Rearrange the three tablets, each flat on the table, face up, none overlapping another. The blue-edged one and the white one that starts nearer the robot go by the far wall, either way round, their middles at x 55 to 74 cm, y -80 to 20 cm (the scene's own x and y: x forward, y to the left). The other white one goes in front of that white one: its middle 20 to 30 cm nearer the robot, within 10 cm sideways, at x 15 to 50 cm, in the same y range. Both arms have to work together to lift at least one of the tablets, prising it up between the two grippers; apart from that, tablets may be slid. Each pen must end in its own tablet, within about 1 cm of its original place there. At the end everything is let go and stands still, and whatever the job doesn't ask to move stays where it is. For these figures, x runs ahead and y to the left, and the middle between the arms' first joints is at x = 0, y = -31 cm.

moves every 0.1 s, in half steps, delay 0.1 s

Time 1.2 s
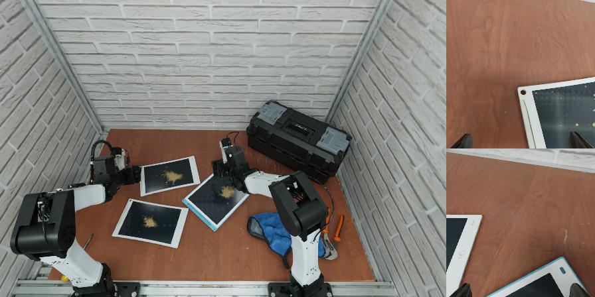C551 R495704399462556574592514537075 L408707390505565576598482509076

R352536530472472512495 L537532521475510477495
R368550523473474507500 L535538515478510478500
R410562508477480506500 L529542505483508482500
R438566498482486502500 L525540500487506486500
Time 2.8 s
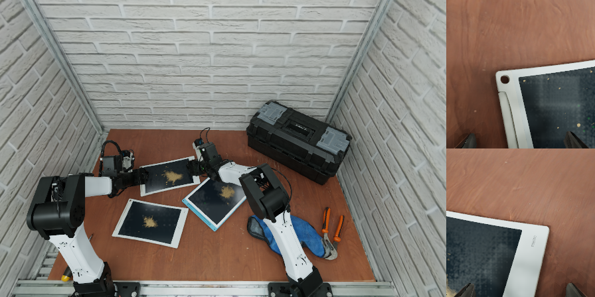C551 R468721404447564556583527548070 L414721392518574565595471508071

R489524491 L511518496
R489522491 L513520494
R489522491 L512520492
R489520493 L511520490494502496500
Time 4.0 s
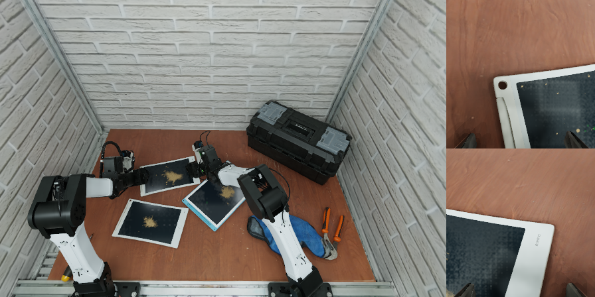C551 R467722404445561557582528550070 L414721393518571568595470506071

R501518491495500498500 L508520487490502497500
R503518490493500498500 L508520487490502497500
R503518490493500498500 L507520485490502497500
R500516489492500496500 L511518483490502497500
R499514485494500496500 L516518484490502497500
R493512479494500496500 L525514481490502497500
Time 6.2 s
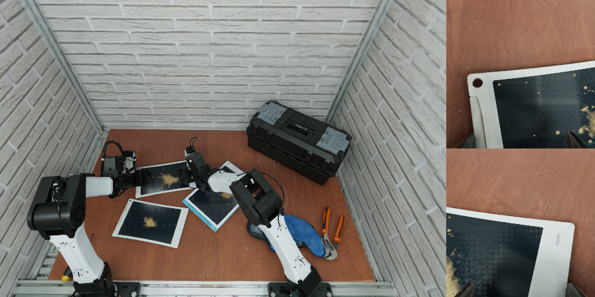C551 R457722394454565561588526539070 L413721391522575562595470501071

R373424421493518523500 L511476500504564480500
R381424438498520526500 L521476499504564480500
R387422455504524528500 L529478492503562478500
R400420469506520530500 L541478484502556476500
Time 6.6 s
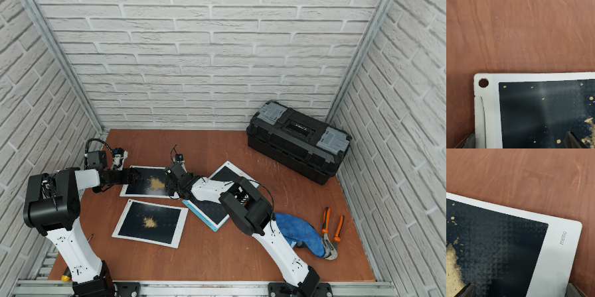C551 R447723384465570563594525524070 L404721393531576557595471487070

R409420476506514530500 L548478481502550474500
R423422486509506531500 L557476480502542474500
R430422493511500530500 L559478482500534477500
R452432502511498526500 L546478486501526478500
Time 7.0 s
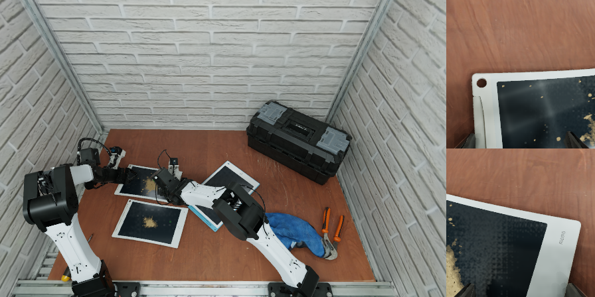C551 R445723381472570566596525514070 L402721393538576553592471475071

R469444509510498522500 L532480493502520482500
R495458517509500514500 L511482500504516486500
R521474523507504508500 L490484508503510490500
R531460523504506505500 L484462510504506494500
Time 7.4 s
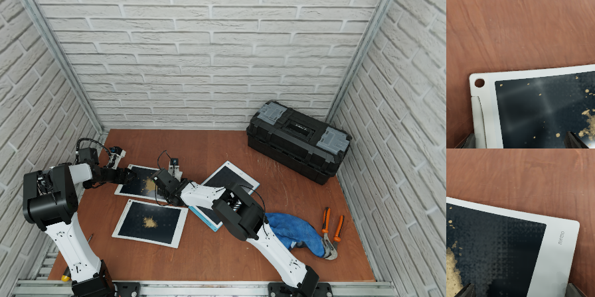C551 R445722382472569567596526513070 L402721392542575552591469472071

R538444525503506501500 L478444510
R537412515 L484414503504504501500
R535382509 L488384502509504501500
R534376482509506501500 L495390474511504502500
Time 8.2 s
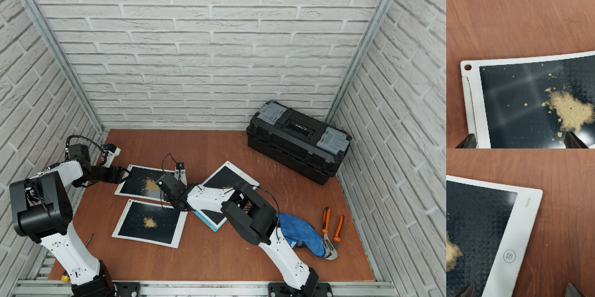C551 R456720365477574563597519514070 L404709379546575547589464472071

R517400390539508522500 L521466370514506504500
R516408406541512526500 L518476381517508505500
R516416418540514529500 L517486390517508507500
R511434445536516530500 L513506415515508506500
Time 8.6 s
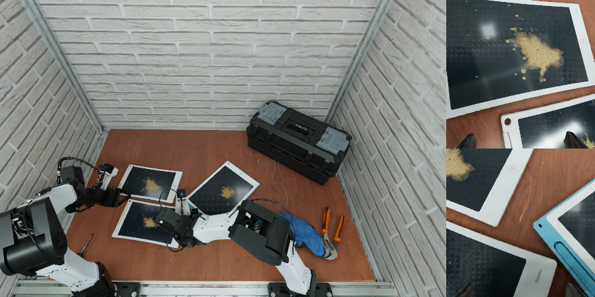C551 R461721341474568568597516521070 L408710356546575547589464471071

R505448466531518529500 L510518437515506506500
R495454498527518529500 L500522470515506506500
R488458515522516528500 L493520492517504507500
R486464522519514523500 L486504509520504508500
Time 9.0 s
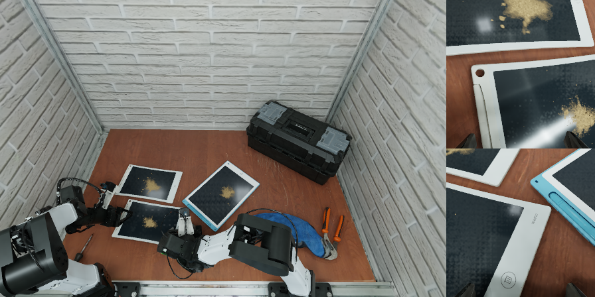C551 R463723333473563573596518520070 L411716345547576545588462471070

R490470520517512518500 L484500514519504506500
R490476514513510514500 L486498513517504505500
R493480511510508511500 L487496511515504506500
R493484509508508510500 L490496508514502504500
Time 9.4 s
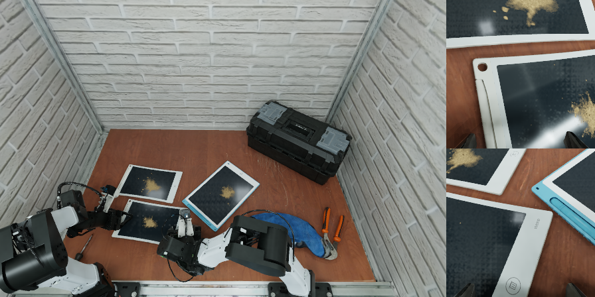C551 R462723334472557577596522518070 L411720345547575546588464469070

R494488506505506509500 L490494508514502504500
R495492504503504508500 L490494508512502504500
R494496502503504508500 L489496506510502505500
R494500500500502506500 L491500503508502504500
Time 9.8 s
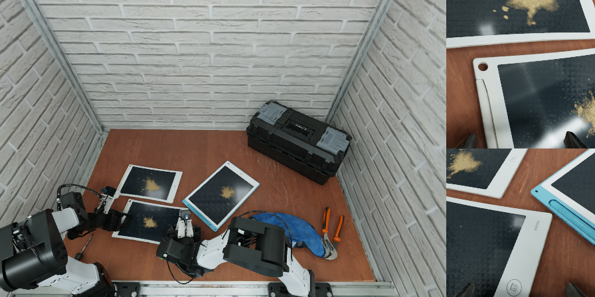C551 R462723334473555579596523517070 L410720345547574548588465468070

R494504500500502506500 L490502501508500504500
R496504499 L491504499506500504500
R496504499 L492506494
R496504499495500504500 L492506494
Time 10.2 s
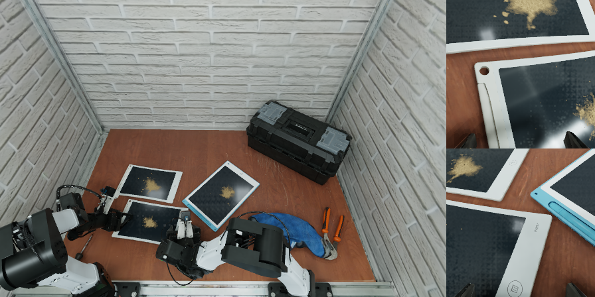C551 R461722334473553581596523516070 L410720345548572551588466466070

R496504499495500504500 L491506493
R496504499495498504500 L491506493
R496504499495498504500 L491506493
R496504499495498504500 L491506493
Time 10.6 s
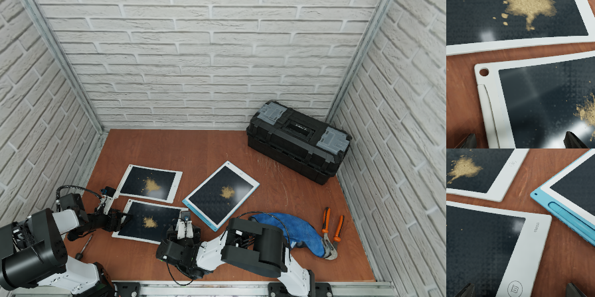C551 R461722334473552581596524516070 L410720345548571551588467465070

R496504499494498502500 L491506493
R495504498 L491506493
R495504498494498502500 L491506493
R492504496494498502500 L493506492
R488504496494498502500 L496506489498498505500
R477504493494498502500 L500506483496498506500
R467502490494498502500 L505504479496496506500
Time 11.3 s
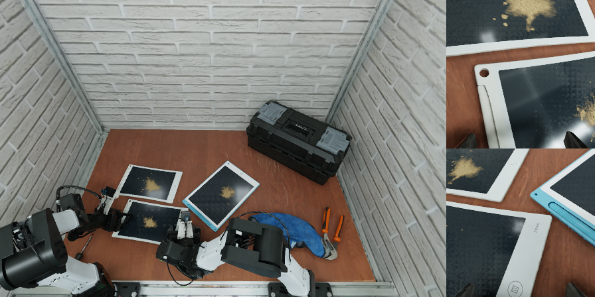C551 R461722334474552581596524516070 L410720346548571552588467465070

R458502489492496503500 L510504473493496505500
R455500486492494503500 L515502469492496503500
R447494482491492510500 L522502467489498498500
R442488480493490515500 L530502464487500492500
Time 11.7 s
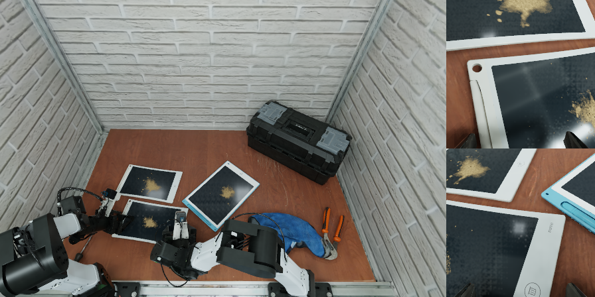C551 R457722334474551582596524516070 L412721344546571553588469465070

R435478478491486522500 L539502459485502486500
R426468477489484529500 L551502453482506479500
R422464476490484531500 L553502452481506477500
R417462474488482534500 L557502451481508475500
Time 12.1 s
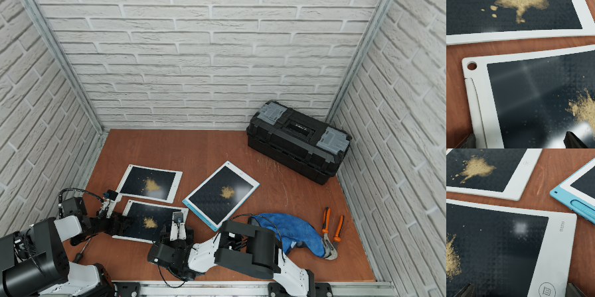C551 R455722333473551582596524516070 L413721343546572552589469466070

R419454475489482536500 L555496451481508475500
R419444475489482536500 L556488453483508474500
R417424476490482537500 L554472454483508476500
R417404476490482537500 L553458458485508476500
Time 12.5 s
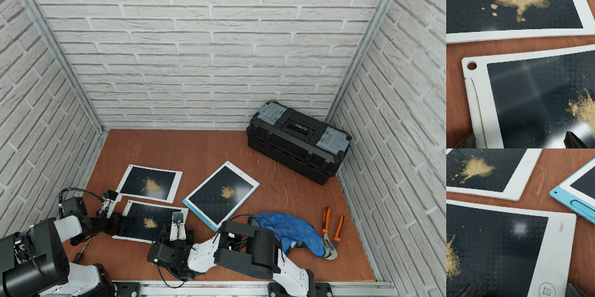C551 R455722333474551582596524516070 L413720342545573551589469467071

R417376476491482541500 L551438465490510476500
R417348476490482544500 L550426474493512475500
R415322481494484549500 L548418479496512476500
R416296491499490553500 L545414482498510477500
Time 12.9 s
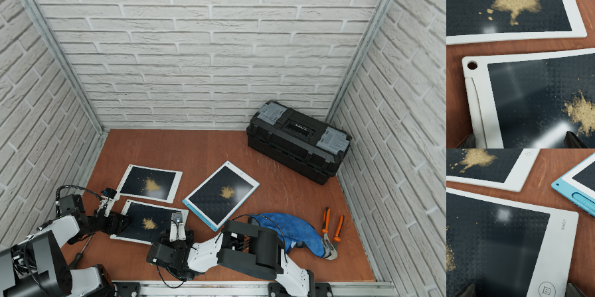C551 R456722330473557578596522518070 L413715341545574550589468468071

R417288499506494555500 L545418482498510477500
R420292502509496556500 L546426480497510478500
R425312503508496554500 L548444475494510477500
R427326504508496554500 L552456472493510475500
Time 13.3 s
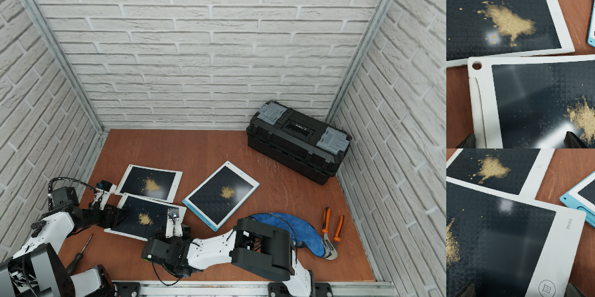C551 R454711329471558576595523519070 L412704343543573552590471467071

R429338503508496554500 L551468470493510475500
R427344504509496556500 L551472470493510475500
R425344505509496556500 L550472472496510476500
R424344505510496558500 L548472475496510476500
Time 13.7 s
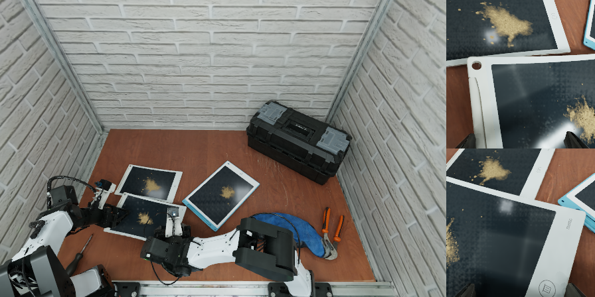C551 R454710329472559575596522519070 L413704342544574551589469467071

R424344505510496558500 L547470477498510477500
R422342506510496558500 L547472477498510477500
R422342506510496558500 L547472477498510477500
R422342506510496558500 L547472477498510477500
R422342506510496560500 L547472477498510477500
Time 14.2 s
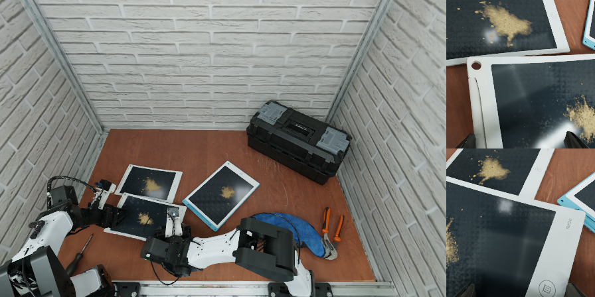C551 R455711329472559575596521519070 L413704342544574551589469467071

R422344506510496560500 L547472477498510477500
R424342505510496560500 L547472477498510477500
R424342505510496560500 L547474477497510478500
R424338507510496560500 L547478477497510478500
R424336507510496558500 L547480477497510478500
R424334505510496560500 L547482477498510477500
R424336505510496560500 L547482477498510477500
R422336508510496560500 L545482478498510477500
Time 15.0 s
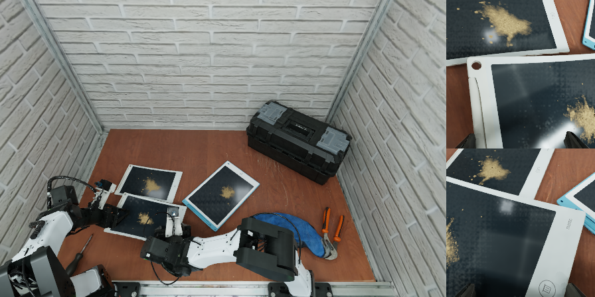C551 R455710329472560575596521519070 L413704342544574551589469467071

R422338508510496558500 L547482477497510478500
R424340512510496558500 L547482482497510478500
R424342518511496557500 L549484487496512476500
R426344536511496557500 L551484501496512476500
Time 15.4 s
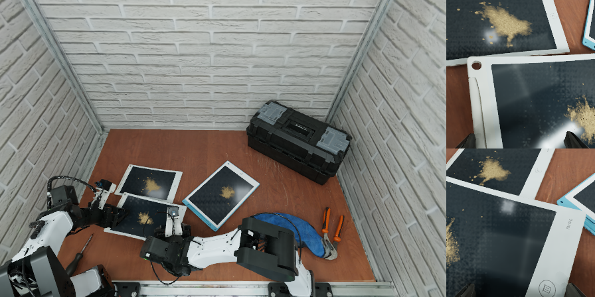C551 R455710329472560575596521519070 L413704342544574551589469467071

R428346555511496557500 L554484515496514476500
R428348580513496557500 L559480535497514478500
R425350594515494556500 L560478551497514478500
R420354606517492555500 L559476566499512479500
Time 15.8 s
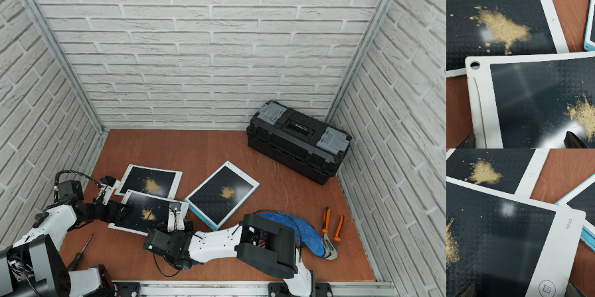C551 R458710336475562575597519517070 L416706349547574548588467465071

R413358611519490555500 L556476576500510481500
R406364609521486554500 L552472583502510482500
R404370607520482552500 L554468587502510482500
R404364607523480553500 L557466586502512482500
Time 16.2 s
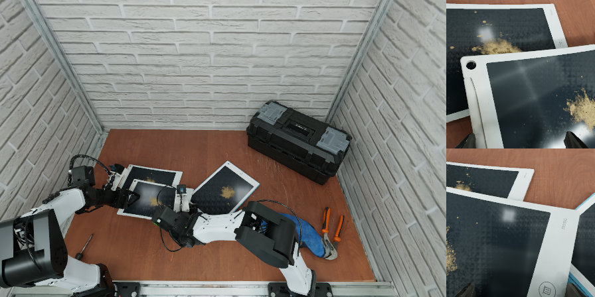C551 R460711352478562575597518513070 L418707363547575547588466465071

R404358607523478553500 L560462587504512482500
R401354606525478553500 L562462587504514482500
R401352604526476550500 L565462583504514482500
R399350601526476550500 L568462580504516482500
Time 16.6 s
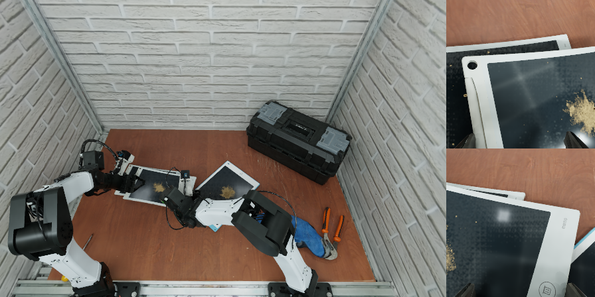C551 R461712366478563575597519513070 L419707377547575547588467465071

R401350598528474550500 L571462577504516482500
R401348594528474550500 L574462572502516480500
R402350589527472548500 L579464568502518480500
R402350585527472546500 L580464561500518481500
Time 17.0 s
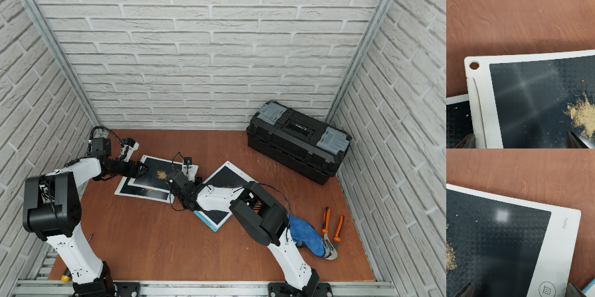C551 R462711380478562575597520512070 L419707393546574549588468466071

R403352580528472545500 L582466554499520479500
R404354576528470543500 L585466549497520480500
R405356573527470541500 L586468546497520480500
R406356571527470541500 L587468542497520480500
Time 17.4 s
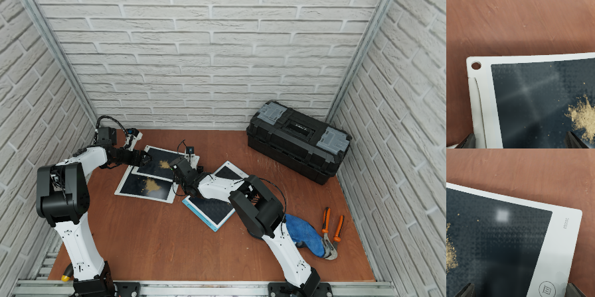C551 R462711394477562575597521512070 L420706407545574551589469466071

R408356566526472540500 L589468537497522480500
R409358561528472539500 L590468534497522480500
R411358561528472539500 L590468534496522482500
R412358558528472537500 L591468530496522482500
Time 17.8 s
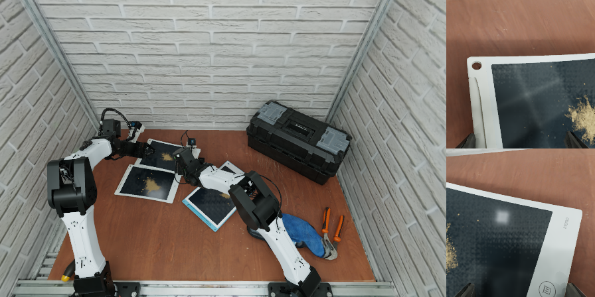C551 R463711403477562575597521512070 L420706416544574551589469466071

R412358556528472537500 L592468527496522482500
R413358549530472536500 L592468521496522482500
R414360545529472534500 L593470518496522482500
R415364542529472534500 L594472514496522482500
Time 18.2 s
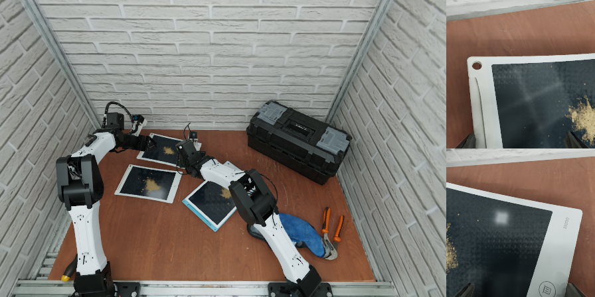C551 R463711411477562575597522512070 L421706425544574551589470467071

R415366542529472534500 L594474514496522482500
R413374535527472535500 L594482508496522482500
R413382530526472533500 L592490504496522482500
R412396520526472533500 L590504496494520483500
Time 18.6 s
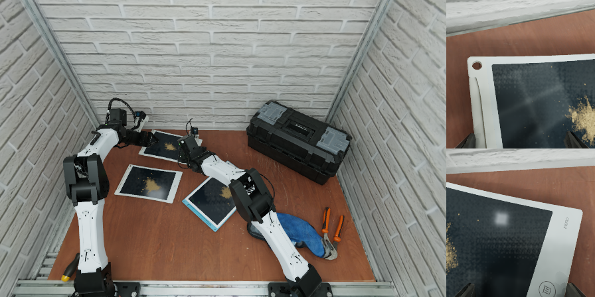C551 R463712417477562574597522512070 L421707431544574551589470467071

R409406513526472533500 L588512493493520481500
R407416507528472533500 L586522487496520482500
R405422506528472533500 L582524486498520482500
R403418506531472534500 L580520487500520483500
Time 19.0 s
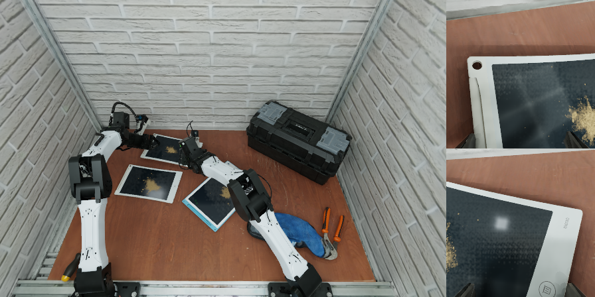C551 R464720418477565572597520512070 L421715431544576548590468469071

R402418504531472536500 L580520487500520483500
R401412503531472536500 L578514486500520483500
R403410502530474536500 L580506485500520481500
R418418503526476531500 L566494490500518483500
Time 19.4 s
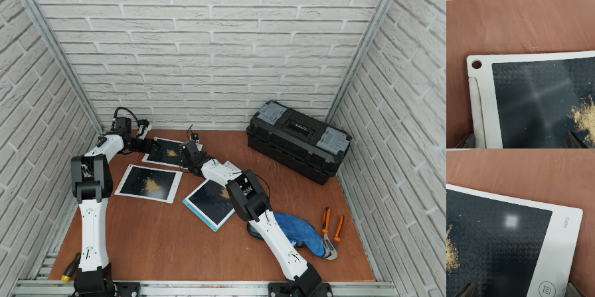C551 R463723418476564573597521513070 L421721431543576548590469470071

R435428508522480528500 L552492490500516483500
R467448516521486523500 L519488500500510487500
R502466525517492518500 L487488506502506493500
R517464526513494512500 L476474510502504495500
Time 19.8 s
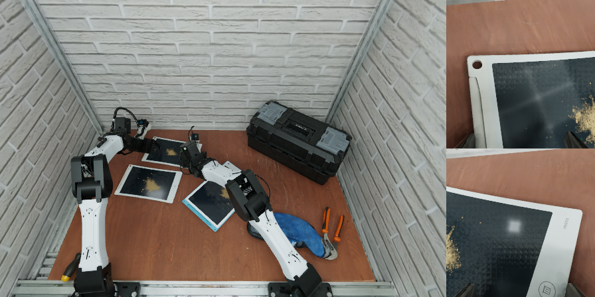C551 R462723420473558577596523516070 L420721432543576550590469470071

R532460525507498508500 L466462512503502497500
R527426518 L471428508
R527392516 L481394507
R541384496500508500500 L502390493507506502500
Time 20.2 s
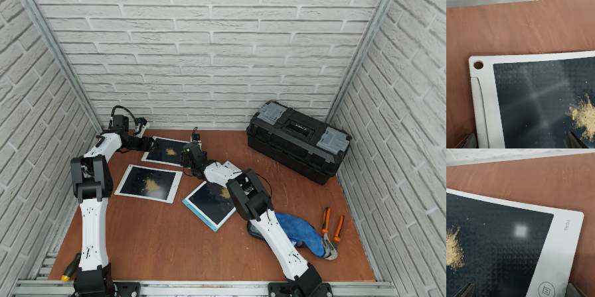C551 R463722420469558575595526519070 L418717433545576547589466470071

R550372479503514501500 L524400479509510501500
R540372488510514505500 L523424475507510502500
R527372510518514509500 L514424487511508502500
R515382531520512510500 L506418506518506502500
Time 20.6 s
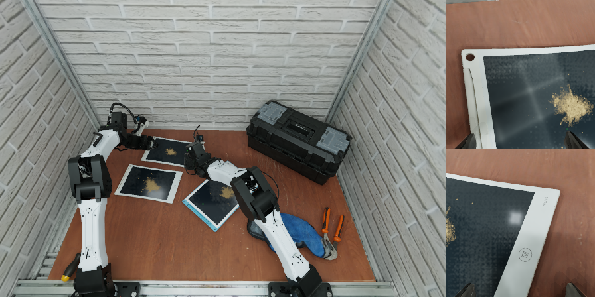C551 R468720414473565571596524515070 L420714429546578543589464470071

R514396529520510508500 L499422509518506502500
R512398530520510508500 L495424510518504502500
R512396530520510508500 L495424510518504502500
R507398527520508510500 L496428512518502502500
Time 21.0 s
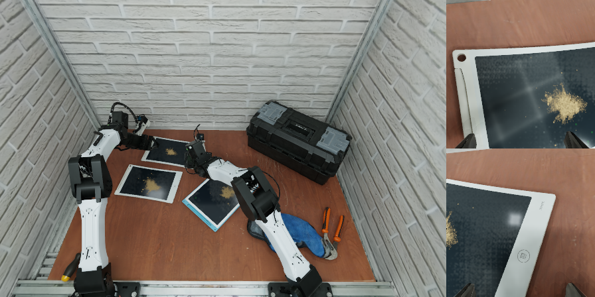C551 R469718414475564573596523513070 L421712429546577543588465468071

R502408523518504509500 L495442510515502501500
R500432517513502508500 L496466508509502501500
R498466513508502506500 L498494507
R501496508 L499510504
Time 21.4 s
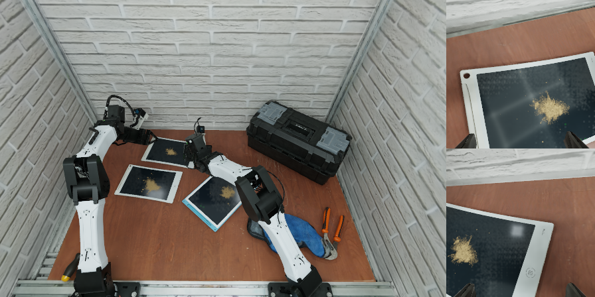C551 R469705417474557578596526513070 L421702430547574548588468464071

R501512504 L498516501
R501514502 L497520499
R501512502 L499520498
R500514500 L499520498
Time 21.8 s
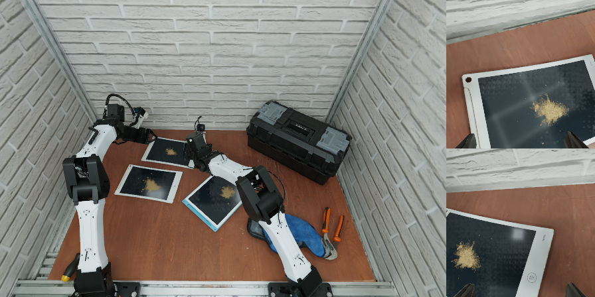C551 R469705417474556578596527513070 L421702430547574549588469464071

R500514500 L500520500
R499514498 L500518500
R499514498 L500516500
R499514498 L499512498
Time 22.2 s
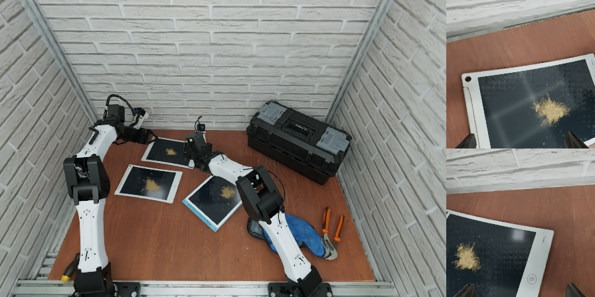C551 R469704418474556579595527513070 L421703430547574548588468464071

R499514498 L499504498
R499514498
R499514498
R499514498
R499512498
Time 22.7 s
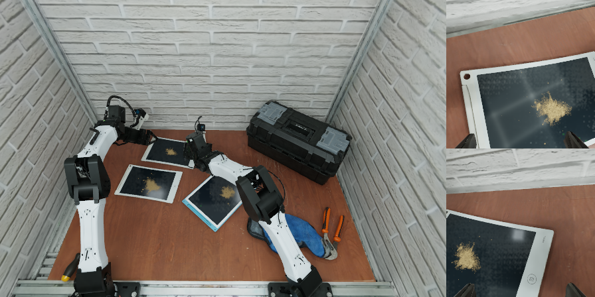C551 R469705418474556578596527513070 L421704430547575548588468464071

R499510498
R499504498
hold
R528502459496510499494 L539500472500508500494
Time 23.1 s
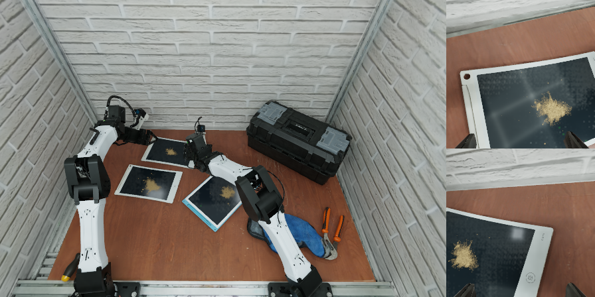C551 R469706417474557578596526513070 L421704430547575548588468464071

R556504417491520499494 L579502441502518499494
R586498377487530500493 L612494414502526499493
R590454369496538506500 L641456417515536499500
R582420370504540511494 L647430430525538498494
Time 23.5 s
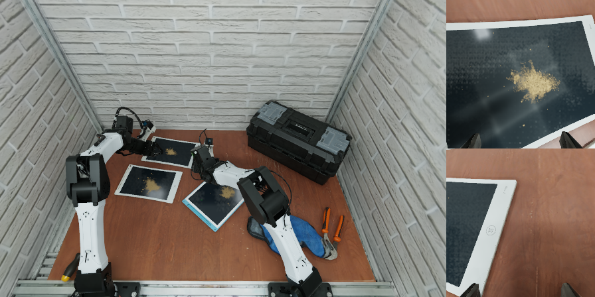C551 R481717403485567573598521501062 L431714417550579536585464462062

R583422372505544513500 L643432429526538495500
R593444370502546512493 L636446423520536495493
R603468365496548508495 L632460418516534497495
R611490358491548505494 L633472414513534495494
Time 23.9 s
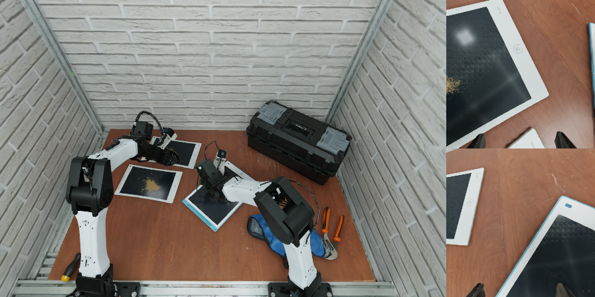C551 R493709383495567574595526483054 L455709403557576529575465444055

R614500352489548504500 L634476411513534495500
R606514366491544503495 L620488424513530494495
R598524381492540503500 L605498438513526494500
R575538412496530499500 L569510461513518494500
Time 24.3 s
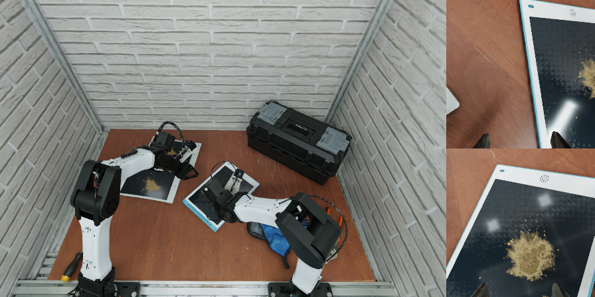C551 R506710362506571570589528464048 L476712386562576519563466430048

R558546435497524497500 L543518477511510494500
R536538462501516497500 L518518492511504494500
R521530476503510497500 L506516500509502495500
R514524485504506494500 L501512504507500495500
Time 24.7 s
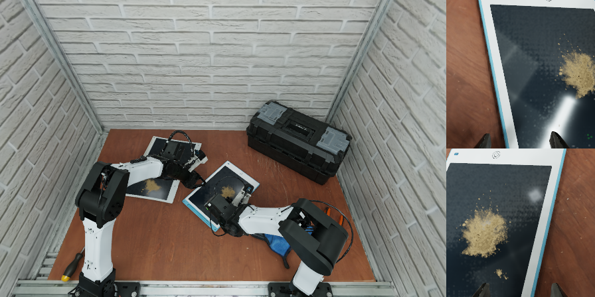C551 R513718353512574567584529453047 L482717380564575516558467425047

R512522485504504492500 L501510502505500496500
R512516485504502492500 L499514498
R514514485504502492500 L499516496
R516514484501502491500 L499516496
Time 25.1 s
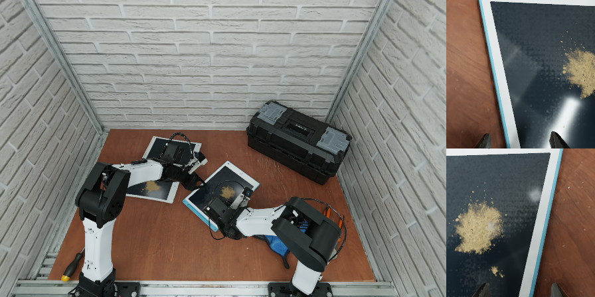C551 R511720352511573567583530453047 L482719380565574518558468425047

R516514484501502491500 L499516496
R516514484501502491500 L497518497
R518512483500502489500 L496518495
R518512483502502489500 L497518497
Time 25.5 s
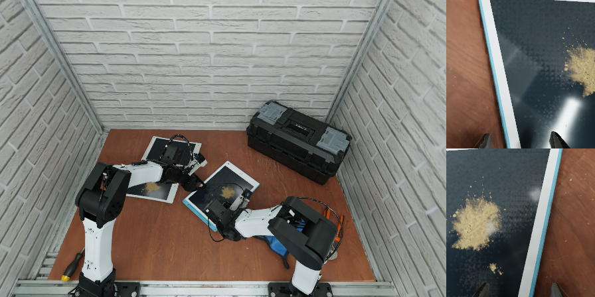C551 R511722352511573567583531453047 L482720379565574518557468425047

R520510485502502489500 L497516497
R521508486502502489500 L497512499
R521506486500502489500 L497510499
R523506486500500489500 L497510499
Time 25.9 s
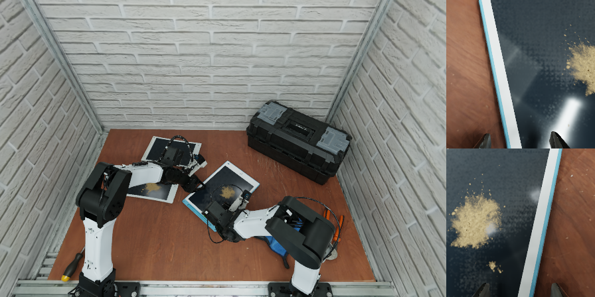C551 R510723352511573568582531453047 L482721379565574519557468424047

R523506486499500490500 L497510497
R522506484498500488500 L497508497
R520506485498500488500 L497504499
R519506487497500491500 L497504499
